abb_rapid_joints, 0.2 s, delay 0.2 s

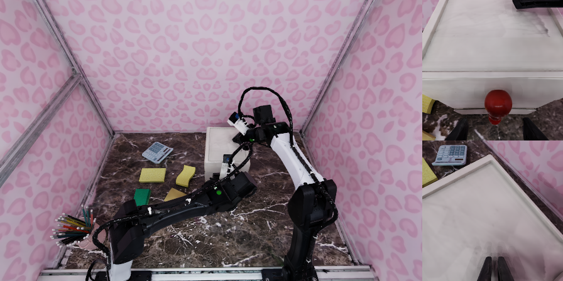R joints 12 113 112 -50 -25 -32, 487 -127 238, 45 54 -71, 79 -61 3, 8. L joints -63 111 96 -36 -46 -44, 330 -79 201, 83 -5 -56, -5 -100 1, 54. Camera -78 -12 896, 65 -1 -76, -1 -100 0
T_ROB_R: MoveAbsJ [12.5,112.6,111.6,-49.9,-25.1,-31.8], vmax, fine, tool0;
T_ROB_R: g_MoveTo 7.9;
T_ROB_L: MoveAbsJ [-63.2,111.5,95.8,-36.1,-46.0,-44.1], vmax, fine, tool0;
T_ROB_L: g_MoveTo 53.8;

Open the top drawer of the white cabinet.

T_ROB_R: MoveAbsJ [12.3,114.1,110.8,-52.5,-23.1,-31.4], vmax, fine, tool0;
T_ROB_R: g_MoveTo 7.2;
T_ROB_L: MoveAbsJ [-62.0,114.6,99.1,-37.4,-44.4,-42.5], vmax, fine, tool0;
T_ROB_L: g_MoveTo 54.7;
